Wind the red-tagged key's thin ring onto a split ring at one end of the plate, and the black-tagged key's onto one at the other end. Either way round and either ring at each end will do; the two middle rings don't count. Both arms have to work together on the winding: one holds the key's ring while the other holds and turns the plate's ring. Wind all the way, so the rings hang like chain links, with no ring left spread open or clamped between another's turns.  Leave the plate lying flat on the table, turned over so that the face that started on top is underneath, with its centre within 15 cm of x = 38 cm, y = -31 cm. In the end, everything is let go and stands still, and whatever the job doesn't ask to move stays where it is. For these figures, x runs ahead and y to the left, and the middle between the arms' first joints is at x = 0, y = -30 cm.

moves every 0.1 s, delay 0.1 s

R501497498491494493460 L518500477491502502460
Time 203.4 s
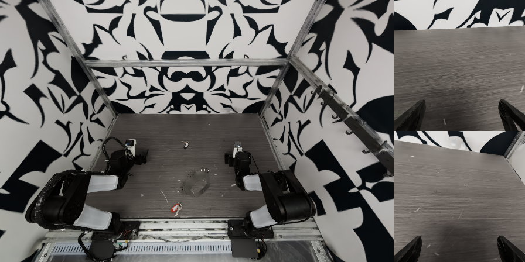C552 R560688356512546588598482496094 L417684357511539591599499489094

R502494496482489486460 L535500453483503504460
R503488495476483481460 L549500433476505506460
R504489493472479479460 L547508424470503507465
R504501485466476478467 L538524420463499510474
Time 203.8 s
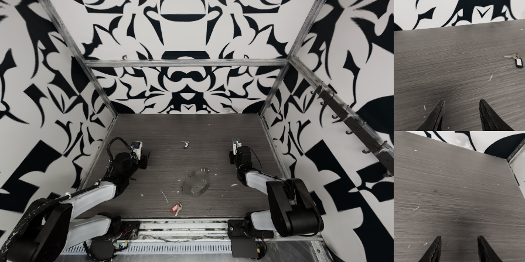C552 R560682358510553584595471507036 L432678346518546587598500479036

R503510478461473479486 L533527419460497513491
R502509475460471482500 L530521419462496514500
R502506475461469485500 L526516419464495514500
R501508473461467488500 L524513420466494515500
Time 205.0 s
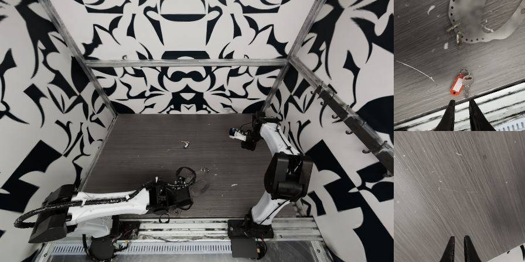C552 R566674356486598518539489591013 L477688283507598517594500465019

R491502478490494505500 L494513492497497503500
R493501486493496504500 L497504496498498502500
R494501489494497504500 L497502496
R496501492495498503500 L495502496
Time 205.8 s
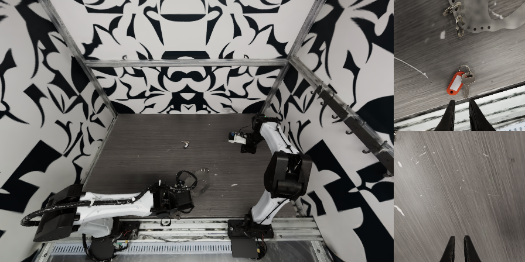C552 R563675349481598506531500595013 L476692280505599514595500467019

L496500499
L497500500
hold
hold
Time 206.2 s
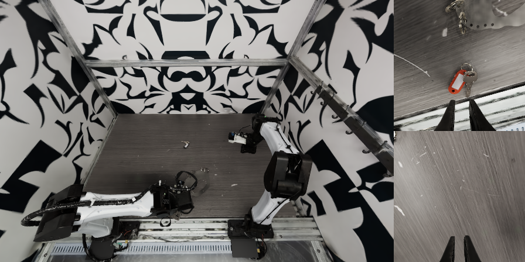C552 R563675349481598506531500595013 L475692280504599513595501468019

hold
hold
hold
hold
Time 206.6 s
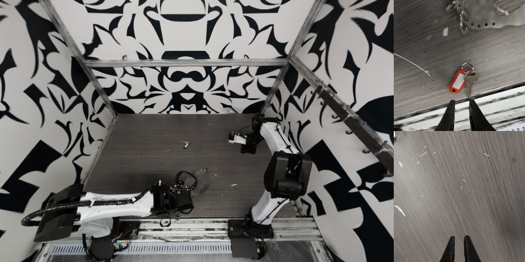C552 R564675349481598506532501595013 L475692280503599513595501468019

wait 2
L503501503505500509500
L506501507511500518500
L509501511516500525500
L506499514520499528500
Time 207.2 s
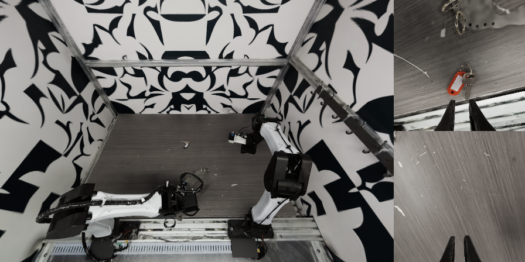C552 R564675349481598506532501595013 L478694280493598517593512467019

L499496517522498531500
L495494518523498532500
L493492518524498534500
L492490518524499534500
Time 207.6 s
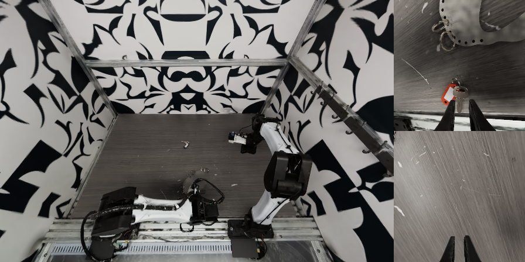C552 R564675349481598506532500595013 L483696283467589532586543471019

L490490516522500532500
L488490514520500529500
L487493511514500521500
L488496508510501513500
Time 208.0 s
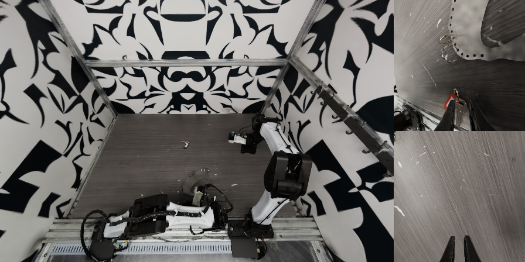C552 R564675349481598506532500595013 L484699286445570546571568482019

L489494506506501508500
L492492504505501506500
L492493503504501506500
L492493503504501506500
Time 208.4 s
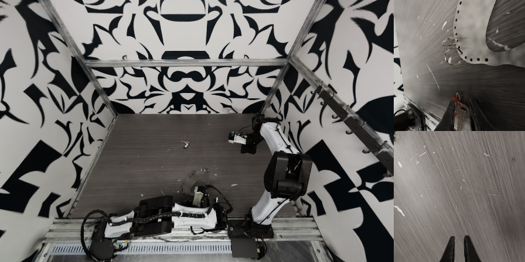C552 R564675349481598506532500595013 L484699287442565548568572485019

L493494503503501506500
L493494503503502506500
L494495502502501505500
L496496501502501503500
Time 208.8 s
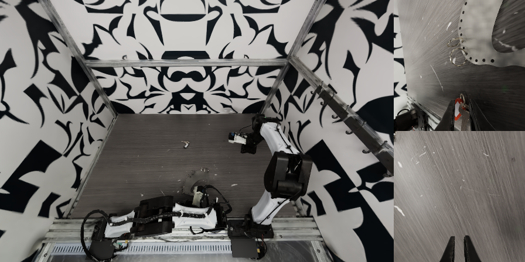C552 R564675349481598506532500595013 L482699288440563549566574486019

L498498500
L498499500
hold
hold
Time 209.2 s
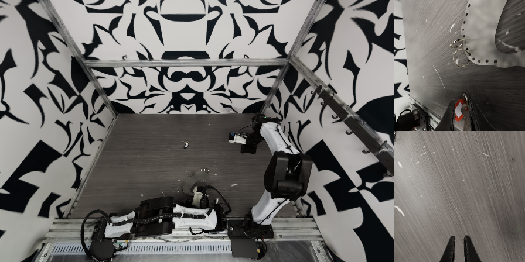C552 R564675349481598506532500595013 L482698288439561551564575486019

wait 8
L498501500
L498502501500498500500
L498504502
L499505501
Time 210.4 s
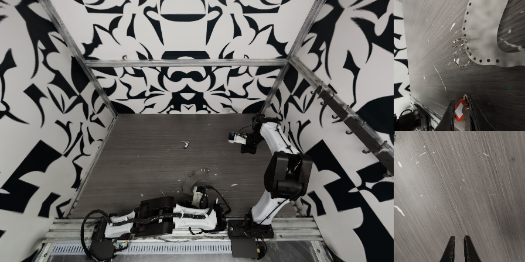C552 R564675349481598506532500595013 L481698288439561551564576486019

L499506501
L500506501
L501507501
L502507501
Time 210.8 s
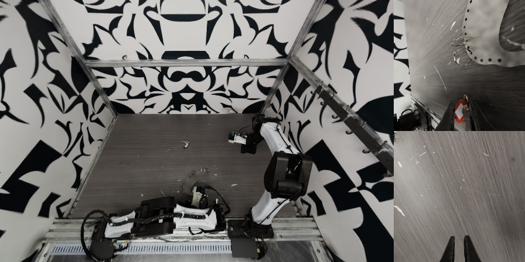C552 R564675349481598506532500595013 L481699288438560551563577487019

L502508501
L503508501
L503509501
L504509501
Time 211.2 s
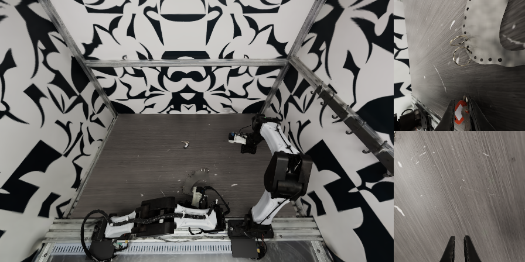C552 R564675349481598506532500595013 L480699288437559551562577486019

L504509501499499497500
L504508501500499497500
L504507501500499496500
L505507501500499496500
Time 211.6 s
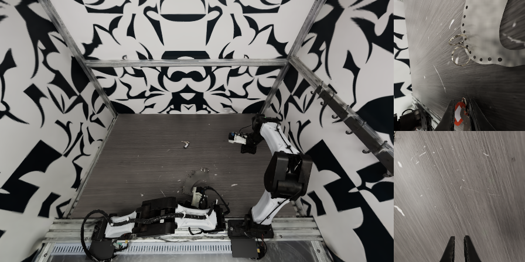C552 R564675349481598506532500595013 L480700288437559551561578486019

L505507501500499496500
L505507501500499496500
L505506501500499496500
L505506501500499496500
L505506501500499496500
L500500500500500500500
hold
L500499500
L500498499
L501497499
L501496499
L501497499
L500496500
L499496500500500498500
L498496501500500497500
L497496501500499496500
L498496501499499496500
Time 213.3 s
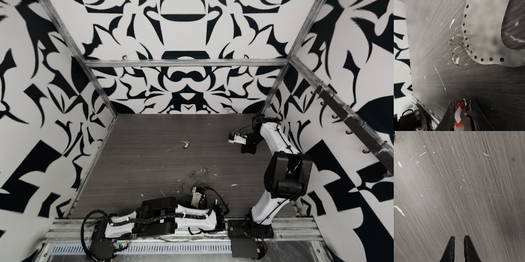C552 R564675349481598506532500595013 L479700288437558551561578487019

L500496500499499496500
L501496499499499497500
L501496499499500497500
L501496499499499497500
L501496499499499497500
L501496499499499497500
L501496499499500497500
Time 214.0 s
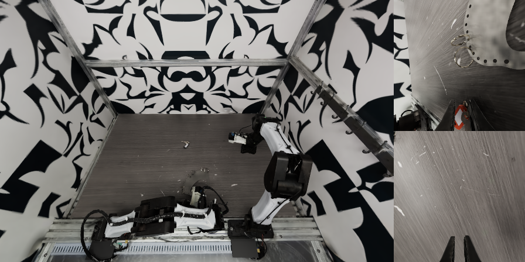C552 R564675349481598506532500595013 L479700288437559551562577487019

L501496499
L502496499
L501496499
L500496499
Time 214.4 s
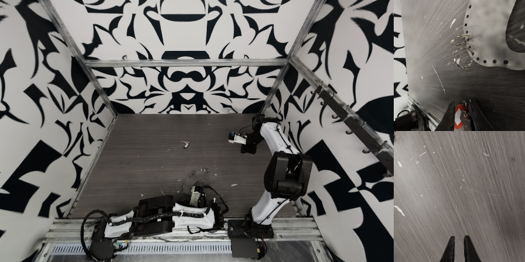C552 R564675349481598506532500595013 L479700288439561550565575487019

L500496499
L500496499
L499496499
L499496500
L499496500
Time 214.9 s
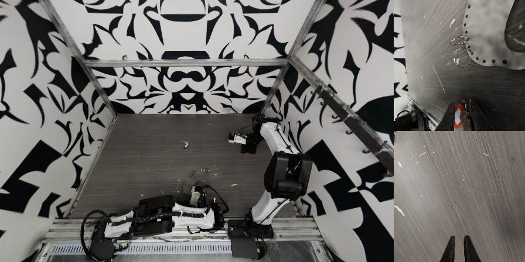C552 R564675349481598506532500595013 L479700288439562550565575487019

L499497500
L499497500
L499498500
L499498500
hold
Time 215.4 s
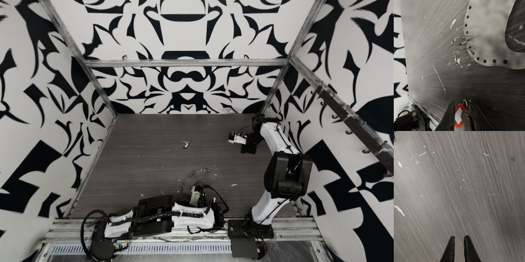C552 R564675349481598506532500595013 L479699288439561550565575487019

hold
hold
hold
hold
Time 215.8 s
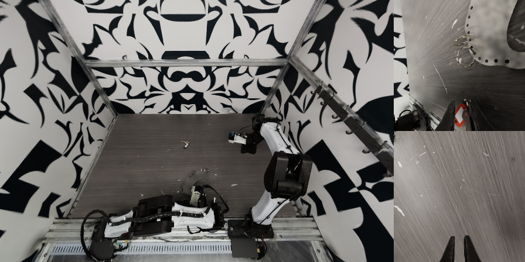C552 R564675349481598506532500595013 L479699288439561550564575487019

hold
L500501501500500500480
L500501501500500500480
L500500501500500500494
hold
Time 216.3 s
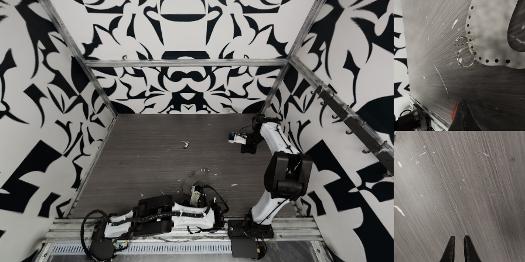C552 R564675349481598506532500595013 L479699288438561550564576487000

hold
hold
hold
L500499500
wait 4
L501499500500500500520
L502498500500500500520
L502499500500500500514
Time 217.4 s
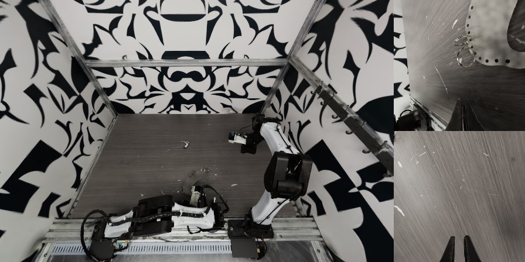C552 R564675349481598506532500595013 L479699288439561550564576486011

L501499500
hold
hold
hold
L497500499496493499500
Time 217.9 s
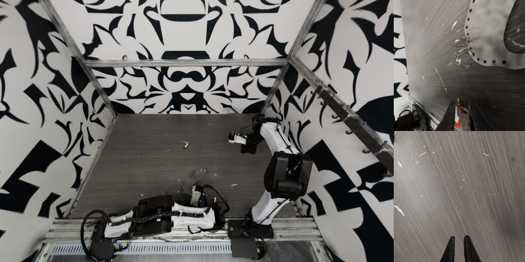C552 R564675349481598506532500595013 L480698288439562550565575486018

L496501498493487496500
L495502497489482494500
L493502497487478493500
L494501495486477492500
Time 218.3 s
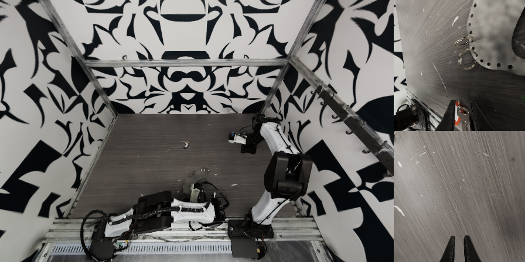C552 R564675349481598506532500595013 L479699289436566540568573489018

L495499492486477491500
L496499491486477490500
L497499490486477490500
L497501491488481492500
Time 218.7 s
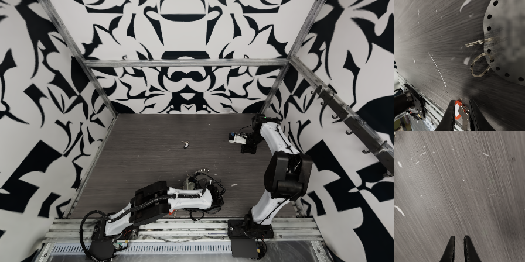C552 R564675349481598506532500595013 L477699289435574517575566496018

L497502491491485493500
L497504491494490495500
L496505492496493497500
L499505495498495497500
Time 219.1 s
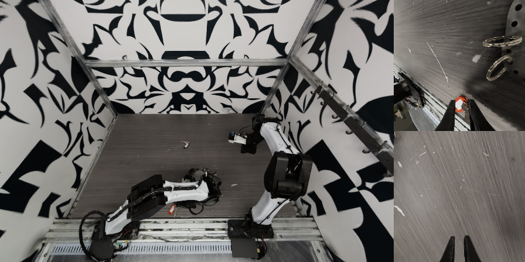C552 R564675349481598506532500595013 L475698288437577503578563500018

L500505497499496497500
L501504498500496497500
L501504498500497497500
L501504498500497497500
L501503498500497497500
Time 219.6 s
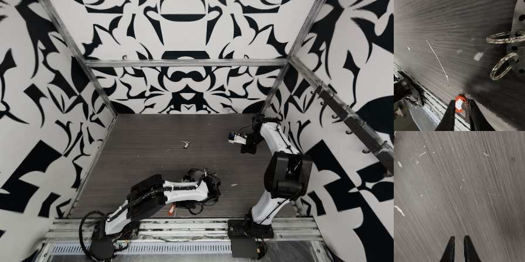C552 R564675349481598506532500595013 L475698287437578502578563500018

L502503499500497497500
L502502500500498498500
hold
hold
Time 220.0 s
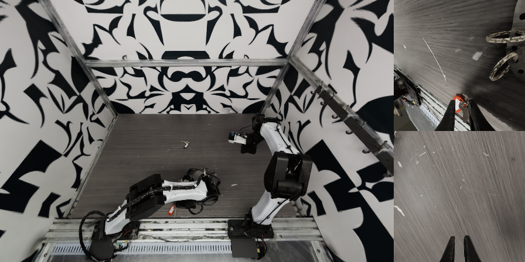C552 R564675349481598506532500595013 L475699287439579500579561502018

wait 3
L499501499498503503500
L499501499495505505500
L498502499494507507500
L497503499492509509500
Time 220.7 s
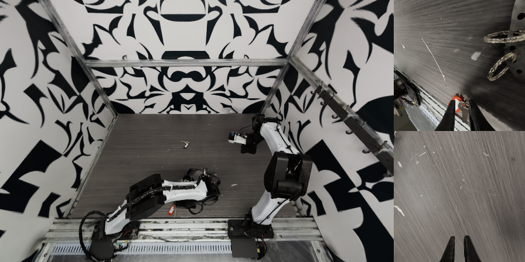C552 R564675349481598506532500595013 L476699287439580500580561501018

L494505499493508509500
L492505499495506508500
L492503499496504507500
L491502499497503506500
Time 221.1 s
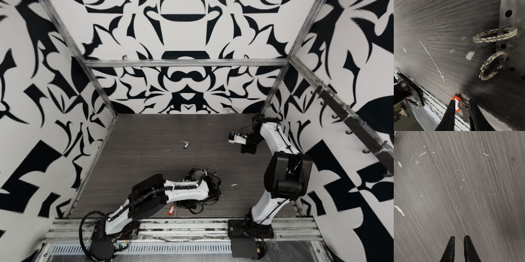C552 R564675349481598506532500595013 L476699287438578499578562495018

L491502499497503506500
L491503499498503506500
L493502500498503506500
L494502500498503505500
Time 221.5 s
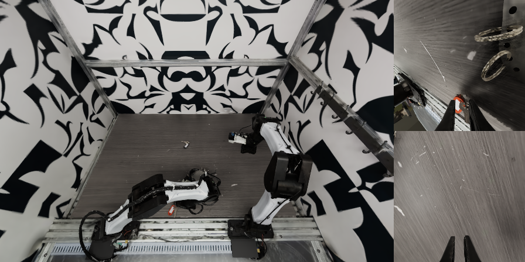C552 R564675349481598506532500595013 L475700287437578499578563494018

L494502500498503505500
L494502500498502505500
L494502500499502505500
L495502500499502505500
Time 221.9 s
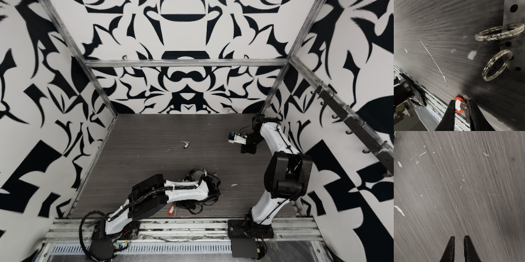C552 R564675349481598506532500595013 L475699287436577499577564493018

L497502501500501503500
hold
hold
hold
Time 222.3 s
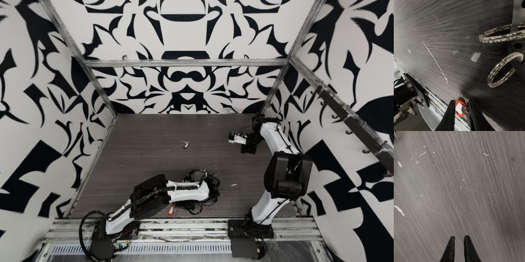C552 R564675349481598506532500595013 L474700287433575499574566491018

hold
L501500500
L500501499
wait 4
L500501499500500500480
L500501500500500499480
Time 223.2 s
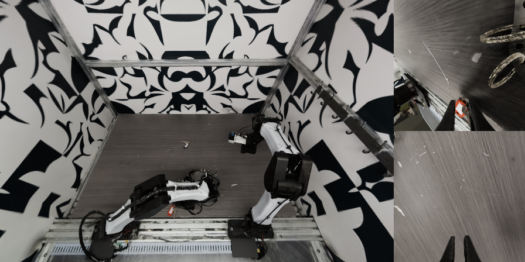C552 R564675349481598506532500595013 L473700287433574499574567491012

L501500500500500499494
hold
L502500500
L502500500
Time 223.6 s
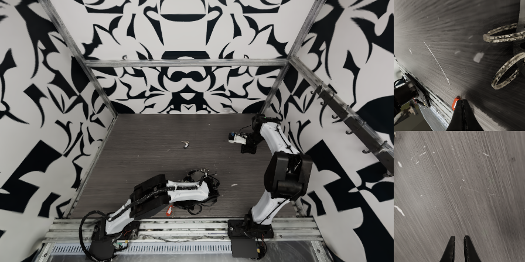C552 R564675349481598506532500595013 L473700287433574499574567491002

L502500500
L502499500
L502499500
L502499500
L502499500
L502499500
L502499500
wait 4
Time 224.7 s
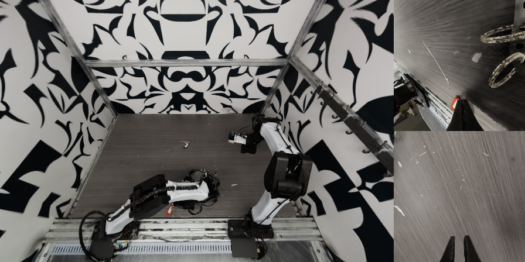C552 R564675349481598506532500595013 L473700287434575500574566491002

hold
L499493500501500496498
L499486501503499491498
L499480501504499487498
L500477502505499485498
L495480506506499483498
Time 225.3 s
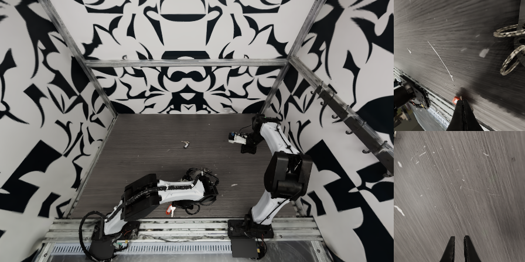C552 R564675349481598506532500595013 L473696287441581502581559493002

L488484510506499482498
R481503490501496500500 L475487520508498478498
R461505481502493501500 L467489530510499473498
R445507472503490501500 L462490537512500470498
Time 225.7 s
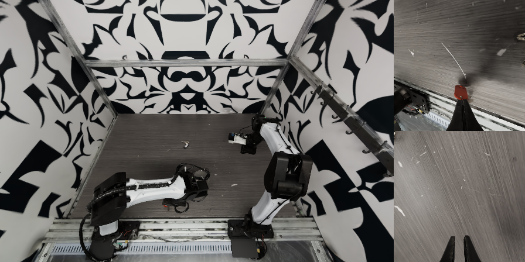C552 R562676347481598505531501595013 L466689289459591505591541499002

R439504474505489501500 L463490542513501468498
R441504477506490501500 L466491545514503467498
R443506479506492502500 L467491546514504468498
R442508479506492502500 L468490544514506468498
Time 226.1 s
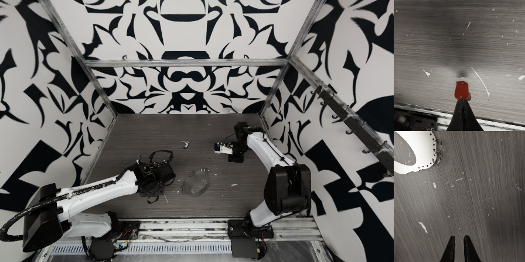C552 R542678336479598504516499599013 L448684299490598515599509510002

R442508479506493502500 L470488543514508467498
R442507479506493502500 L471487542515510467498
R442507480506494502500 L472485542516512467498
R442507480506494502500 L490488530513514476498
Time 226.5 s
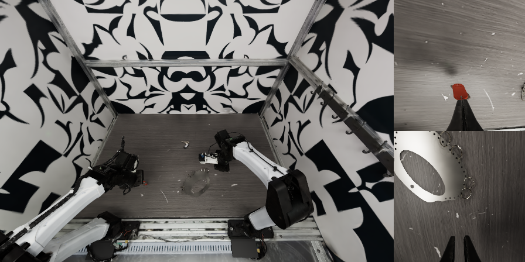C552 R523680325478597504503497600013 L430681310518594528595476518002

R442508479506494502500 L507490519511516485498
R442508479507494502500 L519493510508517491498
R441509479506494502500 L514496508506511494498
R442512480505495502500 L509498508504507496498
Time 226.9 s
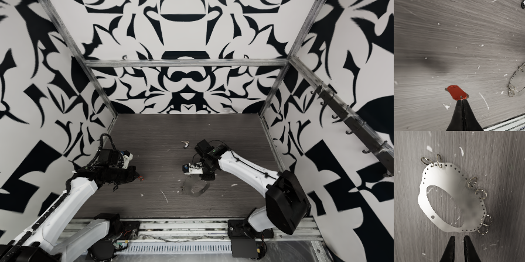C552 R505682315476597505491493599013 L427679314534588532592462509002

R444515482505495502500 L507498509504505497498
R453517490505497502500 L504498508503503498498
R461517498505499503500 L502498506
R474511505504501504500 L501498504
